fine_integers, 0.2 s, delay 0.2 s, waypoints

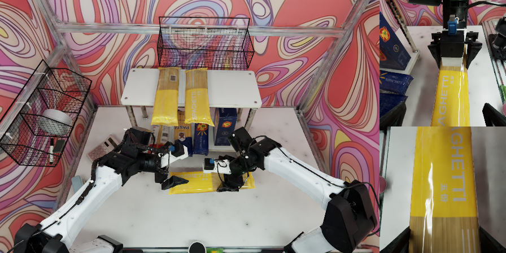R 239 -61 148, -3 53 -85, 100 1 -2, 77. L 241 69 235, 15 -85 -51, -99 -13 -8, 93. Camera -115 51 891, 63 -1 -78, 0 -100 1
23859,-6106,14776,-18933,-19025,-5132,7720,24150,6922,23516,16985,-15652,10453,9303

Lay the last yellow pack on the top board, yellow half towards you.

23886,-4572,17009,-17768,-18953,-5974,5822,22951,6487,22354,16783,-15376,9422,9358
